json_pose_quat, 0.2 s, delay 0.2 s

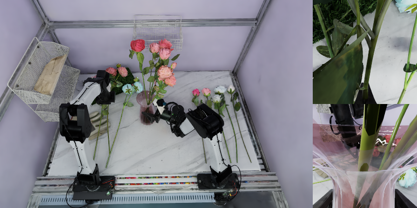R 370 42 130, 43 90 4, 90 -43 -1, 78. L 431 267 97, 24 -1 -97, 0 -100 1, 0. Camera -194 -6 994, 56 0 -83, -2 -100 -1
{"right": {"position": [0.370, 0.042, 0.130], "rotation": [0.390, -0.587, -0.365, -0.608], "gripper": 0.078}, "left": {"position": [0.431, 0.267, 0.097], "rotation": [0.005, 0.993, 0.001, 0.119], "gripper": 0.000}}

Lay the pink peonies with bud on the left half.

{"right": {"position": [0.370, 0.042, 0.129], "gripper": 0.070}, "left": {"position": [0.424, 0.271, 0.082], "rotation": [0.002, 0.996, -0.005, 0.090]}}
